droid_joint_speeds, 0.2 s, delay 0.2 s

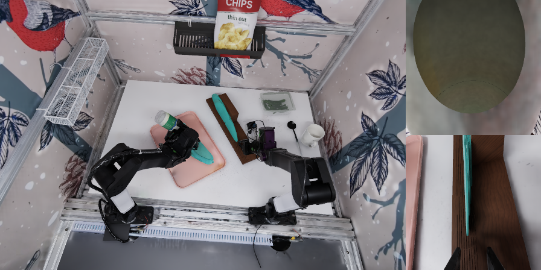R joints 7 86 31 8 -19 1, 335 -202 47, 58 42 -70, 34 -90 -26, 25. L joints -45 98 46 18 -58 109, 374 125 138, 91 28 -30, -41 66 -63, 62. Camera -151 11 969, 50 -2 -87, 0 -100 2

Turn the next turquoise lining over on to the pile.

[-0.01, 0.01, 0.01, -0.01, -0.02, -0.03, 0.74, 0.01, 0.00, -0.01, 0.00, 0.02, 0.01, 0.78]
